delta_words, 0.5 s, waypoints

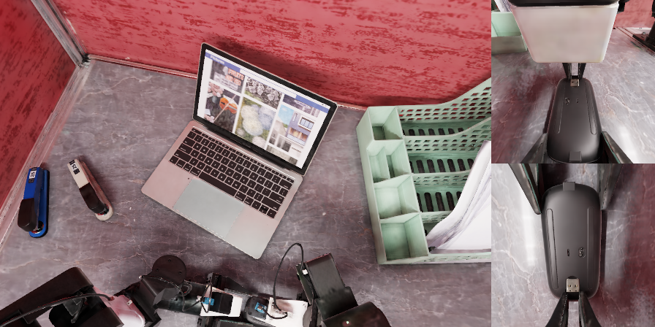R 97 723 -14, -21 98 2, 22 2 98, 13. L 0 742 5, 95 25 -18, -18 -1 -98, 51. Camera 761, -1 92 39, 100 1 0

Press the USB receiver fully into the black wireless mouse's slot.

R left 6 up 5 away 1 tipaway 1 ccw 1 open 15 L right 0 tipaway 0 close 10
